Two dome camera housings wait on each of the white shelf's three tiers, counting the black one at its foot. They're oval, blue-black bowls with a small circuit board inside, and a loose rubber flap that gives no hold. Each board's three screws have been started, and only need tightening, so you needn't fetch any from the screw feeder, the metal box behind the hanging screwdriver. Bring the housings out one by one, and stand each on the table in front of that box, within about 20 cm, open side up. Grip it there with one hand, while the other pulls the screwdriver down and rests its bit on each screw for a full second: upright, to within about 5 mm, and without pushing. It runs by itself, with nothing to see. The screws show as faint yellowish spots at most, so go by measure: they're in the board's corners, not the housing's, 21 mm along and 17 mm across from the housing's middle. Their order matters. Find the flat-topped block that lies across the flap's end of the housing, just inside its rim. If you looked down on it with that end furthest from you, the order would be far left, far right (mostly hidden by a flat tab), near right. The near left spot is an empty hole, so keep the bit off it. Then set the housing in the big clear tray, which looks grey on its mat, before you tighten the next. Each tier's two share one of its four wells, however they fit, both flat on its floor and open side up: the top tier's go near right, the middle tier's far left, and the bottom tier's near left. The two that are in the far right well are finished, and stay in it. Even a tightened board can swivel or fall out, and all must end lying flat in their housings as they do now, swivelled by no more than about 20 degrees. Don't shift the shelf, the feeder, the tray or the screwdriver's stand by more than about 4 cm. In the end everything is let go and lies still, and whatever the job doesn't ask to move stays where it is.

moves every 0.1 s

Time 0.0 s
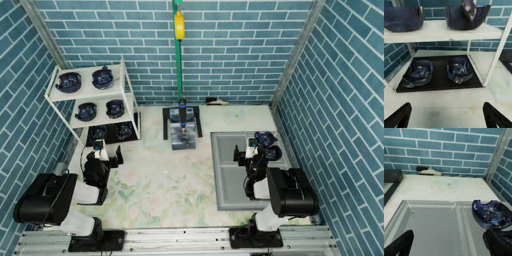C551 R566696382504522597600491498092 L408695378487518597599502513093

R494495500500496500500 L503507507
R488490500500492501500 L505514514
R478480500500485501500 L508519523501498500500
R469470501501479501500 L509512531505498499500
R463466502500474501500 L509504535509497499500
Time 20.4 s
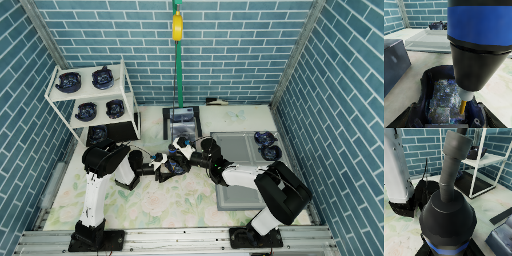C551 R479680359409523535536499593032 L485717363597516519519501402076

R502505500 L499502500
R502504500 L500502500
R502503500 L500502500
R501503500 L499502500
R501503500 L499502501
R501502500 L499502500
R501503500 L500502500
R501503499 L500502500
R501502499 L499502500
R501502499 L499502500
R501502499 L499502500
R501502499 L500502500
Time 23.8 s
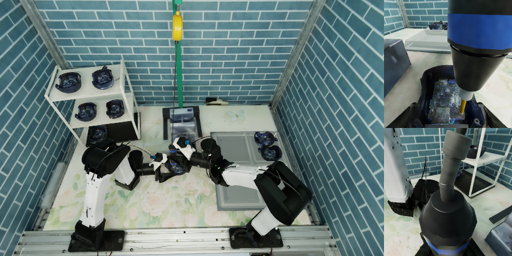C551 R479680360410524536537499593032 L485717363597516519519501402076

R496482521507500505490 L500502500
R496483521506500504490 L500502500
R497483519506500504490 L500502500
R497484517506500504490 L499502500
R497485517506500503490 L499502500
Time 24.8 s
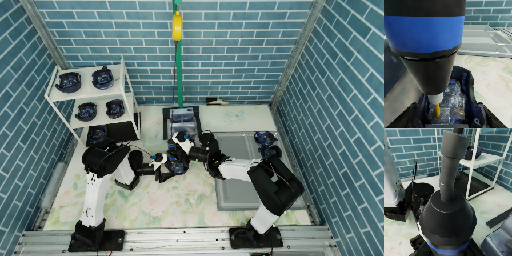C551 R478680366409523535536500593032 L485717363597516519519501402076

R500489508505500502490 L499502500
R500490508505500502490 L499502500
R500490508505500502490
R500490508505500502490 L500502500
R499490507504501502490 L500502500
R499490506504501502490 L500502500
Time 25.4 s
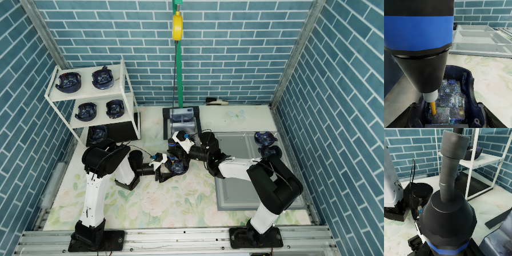C551 R478680367409523535536500593032 L485717363597516519519501402076

R499490504504501502490 L500502500
R499490503503500502490 L500502500
R499490502503500502490 L499502500
R499490502503500502490 L499502500
R498491501502500502490 L499502500
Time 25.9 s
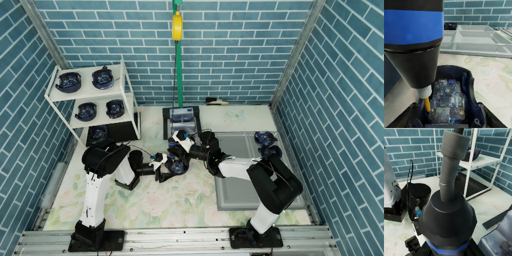C551 R478679368410523536537498593032 L485717363597516519519501402076

R498492500 L500502500
R499493500 L500502500
R499494500 L500502500
R500495500 L499502500
R499496499 L499502500
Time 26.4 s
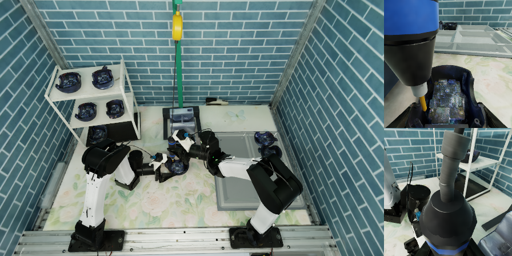C551 R478679368409522536537497593032 L485717363597516519519501402076

R500496499 L499502500
R500497499 L500502500
R500498500 L500502500
R500498500 L500502500
L499502500
L499502500
L499502500
R500499499 L500502500
R501500500 L500502500
R501500500
L499502500
R500503498498500499490 L499502500
R501506497497500498490 L499502500
R501509497496500497490
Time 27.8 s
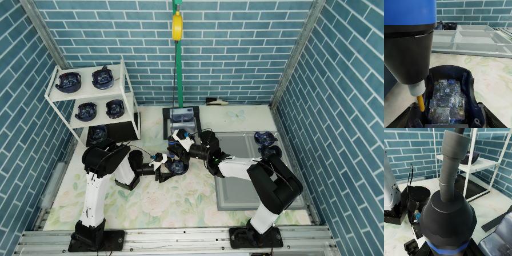C551 R478678368409521537537497593032 L485717363597516519519501402076

R502511497495500496490 L500502500
R502511498495500496490 L500502500
R502510498496500497490 L500502500
R501508498497500497490 L499502500
R501507498497500498490 L499502500
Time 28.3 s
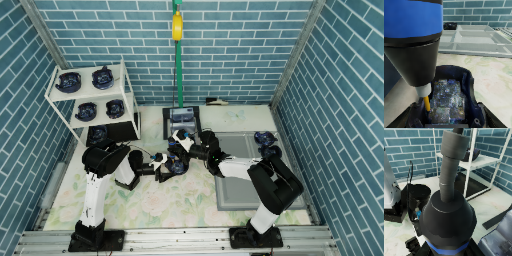C551 R478679368410523536537499593032 L485717363597516519519501402076

R501507498497500498490 L499502500
R501507499498500498490
R501506499
R501505499 L500502500
R501504499 L500502500
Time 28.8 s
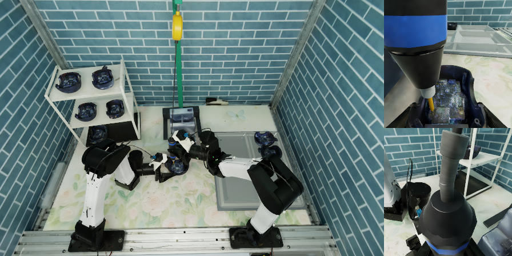C551 R478680368410524536537500593032 L485717363597516519519501402076

R500503499 L500502500
R500503499 L499502500
R500503500 L499502500
R501503500 L499502500
R501503500 L500502500
R500503499 L500502500
R500503499 L500502500
R501503500
R500502500 L499502500
R500502500 L499502500
R500502499 L499502500
R500502500 L500502500
R500502500 L500502500
R500502500
R500502500 L499502500
R500502500
R500502500 L499502500
R500502499 L500502499
R500502500 L500502500
R500502499 L500502500
R500502499 L499502500
R500502499
R500502499 L499502500
R500502499 L500502500
R500502499
R500502499 L500502500
R499491501504500503490 L499502500
R497480504508500506490
R505481505508500506490 L499502500
R512482506508500505490
R517483506507499505490 L500502500
R519484505506499505490 L500502499
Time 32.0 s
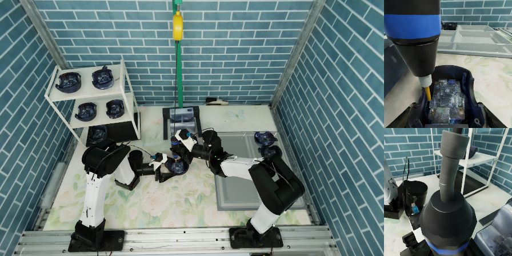C551 R482680369410524537538498592032 L485717363597516519519501402076

R515484502506498505490 L500502500
R509483499506497505490 L499502500
R507483498505497505490 L499502500
R507484498505497504490 L499502500
R508484498504498504490
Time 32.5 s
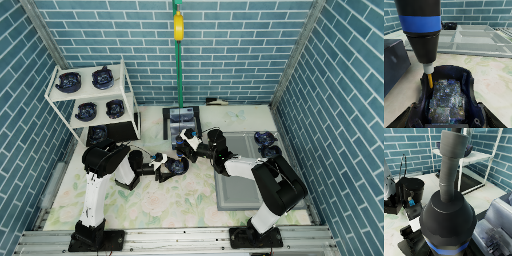C551 R486680370411524537538498592032 L485717363597516519519501402076

R507485498505498504490 L500502500
R505486498504498504490
R503488498503498504490 L500502499
R501488498503498504490 L499502500
R500487498504498504490 L499502500
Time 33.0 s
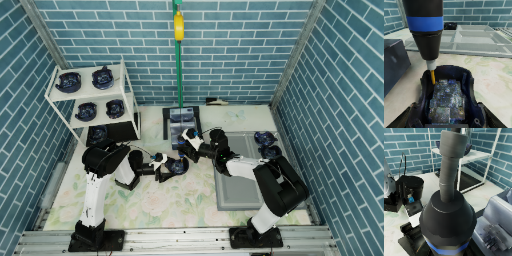C551 R488681370411525537538498592032 L485717363597516519519501402076

R500487498504498504490 L499502500
R500487498503498504490 L499502500
R500487498503498504490 L499502500
R500487498503498504490 L500502500
R500487498503498504490
R500488499503498503490 L500502500
R500490500503499503490 L499502500
R500493501503500502490 L499502500
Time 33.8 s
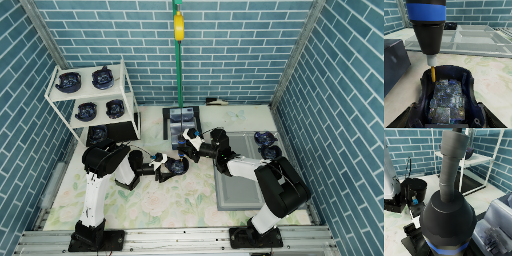C551 R488679369409522535536498593032 L485717363597516519519501402076

R500495502 L499502500
R500497501 L500502500
L500502500
hold
L499502500
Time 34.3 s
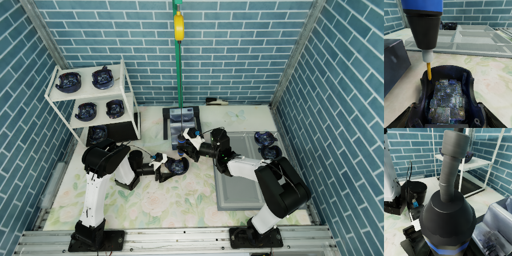C551 R488677370409520536536496593032 L485717363597516519519501402076

L499502500
L499502500
L500502500
L500502500
hold
L499502500
L499502500
L499502500
L499502500
R501503501 L500502500
R502504501498500499490 L500502500
R501504500 L500502499
R501503500 L499502500
R501506499497500499490 L499502500
R501508499496500498490 L499502500
R501510498495500498490 L500502500
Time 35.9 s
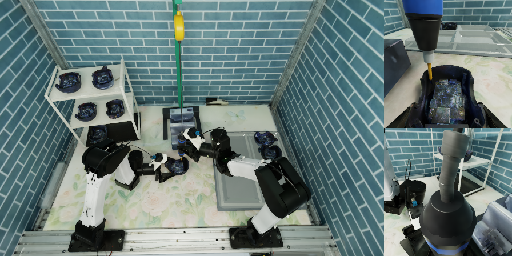C551 R488678370409521536536497593032 L485717363597516519519501402076

R502511498494500497490 L499502500
R501510498495500498490 L499502500
R501508499496500498490 L499502500
R501506499497500499490 L500502499
R501505499 L500502499
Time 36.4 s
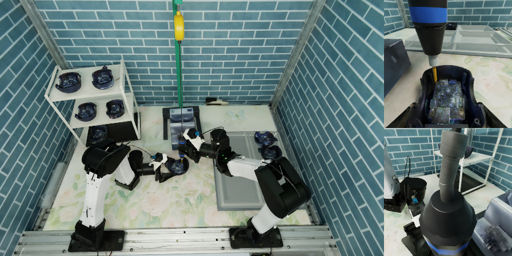C551 R488679369410523536536499593032 L485717363597516519519501402076

R501505499 L500502500
R501505500 L499502500
R501504500 L499502500
R500503500 L499502500
R500503500 L499502500
R500503500 L500502500
R500503499 L500502499
R500502499 L500502500
R499502499 L499502500
R500502499 L499502500
R500502499 L499502500
R500502499 L499502500
R500502500 L499502500
R500502499 L500502500
R500502499 L500502499
R500502499
R500502499 L499502500
R500502500 L499502500
R500502500 L499502500
R499502500 L499502500
R499502500 L499502500
L499502500
L500502499
L500502499
L500502499
L499502500
L499502500
L499502500
L499502500
L499502500
L499502500
R499492502504500502490 L500502500
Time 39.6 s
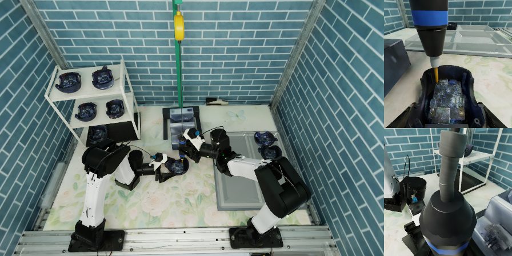C551 R489680369410524535536500593032 L485717363597516519519501402076

R498483504509500504490
R498473505510500504490
R498463505510500505490 L499502500
R499451512508500503490 L499502500
R500438518507500503490 L499502500
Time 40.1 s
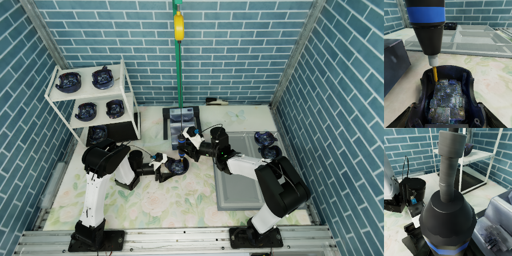C551 R488678371410526535536502593032 L485717363597516519519501402076

R501434518507500503490 L499502500
R503433520508500502490
R503436521507499501490 L500502500
R502440522507499501490
R502442524506499501490 L500501499
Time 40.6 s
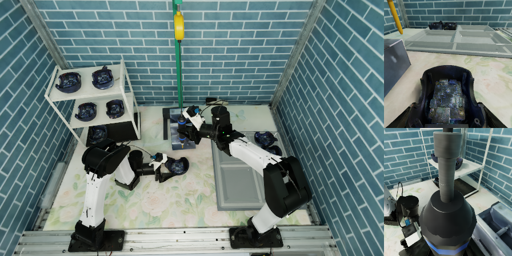C551 R488661381411528535538504593032 L485717363597516519519501402076

R501448525505498500490 L499500500
R501459519505498500490
R502464513506499500490
R502468508507498500490
R501471506508498501490
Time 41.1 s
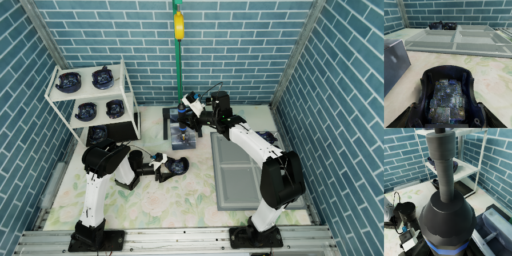C551 R489654388411533533537507593032 L485717363597516519519501402076

R501472506509499502490
R501475503510499503529 L500500499499499500515
R500474503510499504529 L500501500499499500515
R499473503511499504520 L499500500499499500511
R499472504512500504500 L500495501
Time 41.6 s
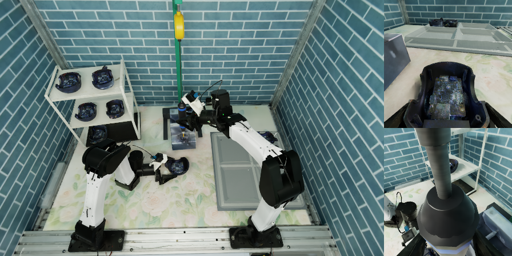C551 R489654388412534532537508593059 L485718363596518520520499402089

R499473504512500504500 L500496501
R500475503510500504500 L500496500
R512480498508500503532 L490494498
R524486492506500502532 L480492496
R531496483503499498517 L469486494
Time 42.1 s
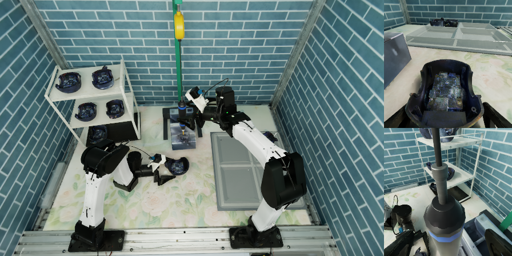C551 R493647389411528536537500593091 L481718362596518521522498402089

R531509475499497495500 L461479494
R524519472495495492500 L464476494
R512534471491493487500 L465475496506497499500
R502542470489492482500 L465476499509493499500
R498539473489492483500 L472480500509493499500
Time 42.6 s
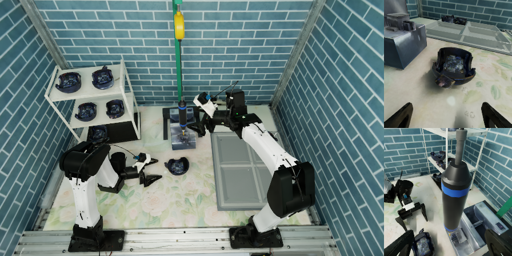C551 R500650382413537531532496595091 L465716360593522530533489406089

R495538474490492481500 L470479508511489499500
R494544474489492478500 L466477513513486500500
R495543479489494481500 L473477513514488500500
R496547477489494478500 L470475516515486501500
R498548476490494476500 L467474518515484501500
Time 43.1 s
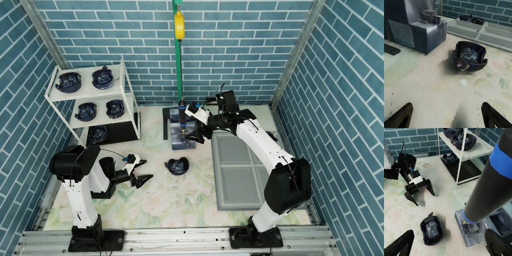C551 R498659375419555521522496597091 L453716361585524546550488414089

R498539479491495480500 L473475515514487501500
R499541477491494478500 L468474518515485502500
R500544475491494476500 L465474518515483503500
R501538479492495479500 L471475515514487503500
R501541476492494477500 L467475517514485503500
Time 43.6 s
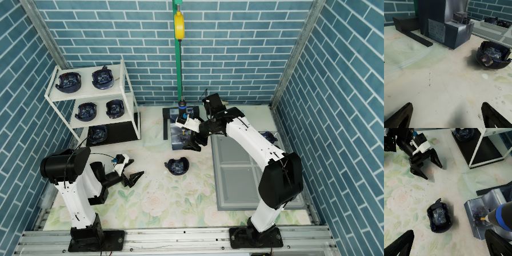C551 R495669369431572512513496599091 L440716364573525564568489427089

R502543475493494475500 L464474518514483504500
R502536478494495479500 L470476515513486503500
R502539475494495477500 L466476516513485504500
R505540476494495475500 L463475518513483505500
R504535479494496478500 L467476516513486505500
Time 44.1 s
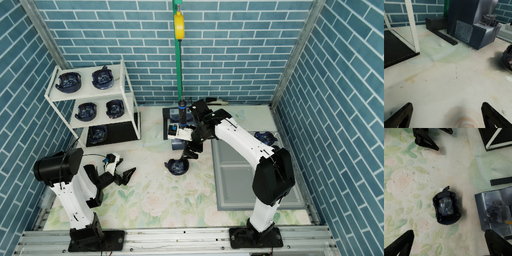C551 R492678363448585506504496600091 L427715367556527578582490444089

R504537478495495477500 L465476518513485505500
R506539478496494475500 L462476520513484505500
R506534480496495478500 L466477518512486505500
R504538485496493477500 L463479520511484506500
R504542491497493476500 L460480522510483506500
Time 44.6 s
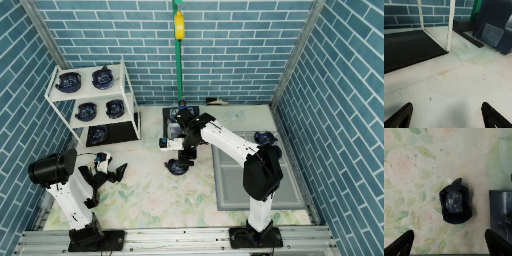C551 R489688359465594502495496600091 L415715371538527588592492462089

R504538493497493478500 L462479521511485506500
R502541498497492478500 L460480521510484506500
R502540506498492479500 L459482521509483506500
R501536510499492481500 L461482520509485506500
R505533505498493483500 L457483521509483506500
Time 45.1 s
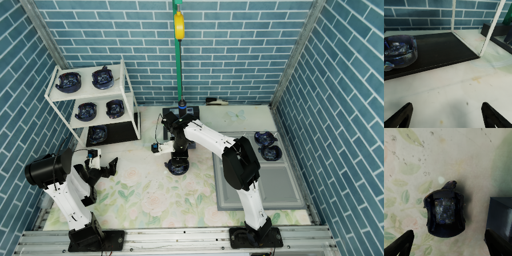C551 R484700365481598503486495599091 L401714377518527595598494483089

R508526500497494486500 L456484520509482505500
R509520497497495488500 L461484519509484505500
R509516493496496490500 L465482520509486506500
R511514489495497490500 L469479520510488506500
R512513487495498491500 L472479520510490506500
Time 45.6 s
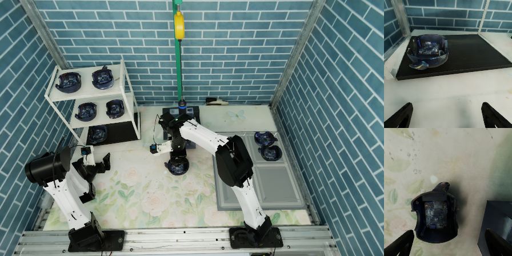C551 R483703368485599504482494598091 L389716382499527596600495502089

R512512487495499491500 L476481517509492506500
R511513487495499491500 L479481515509493506500
R511513487495499492500 L484481512508495506500
R510511488495499493500 L488481513508497505500
R507508491496499495500 L491481514509499505500
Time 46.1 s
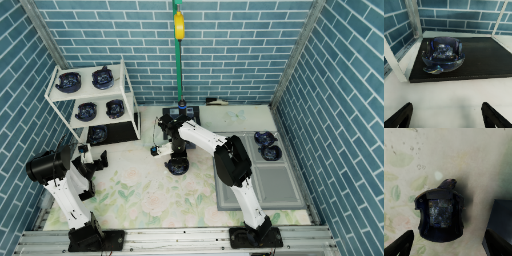C551 R485705366490599501481497598091 L384716385491526596599496510089

R506505493497500496500 L493482516509500505500
R503504496 L494483517509500505500
R501502498 L495480517509501506500
L496478514509501506500
L497478511509501506500
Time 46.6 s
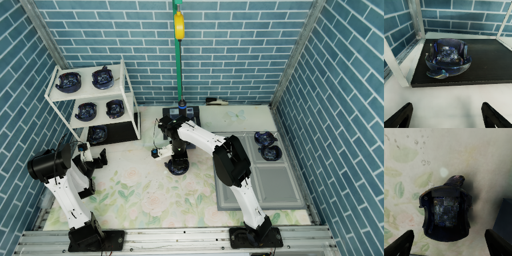C551 R486706365493600499480500598091 L382717387490525596599496512089

L499480509508501505500
L499480509508501505500
L499480509508502505500
L499480509508502506500
L499480508508502505500
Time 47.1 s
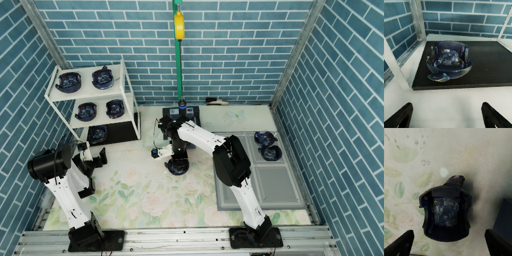C551 R486706365493600499480500598091 L382715388489523597599497512089

L500484506506502504500
L501488503504502504500
L502493502503502503500
L502495501
L501496501
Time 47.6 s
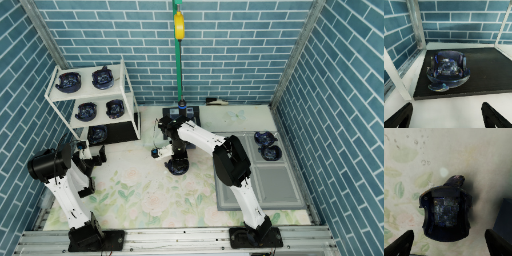C551 R486706365493600499480500598091 L382712390490518598599500510089

hold
hold
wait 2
R499509498
R498517496501501501500
R499517495
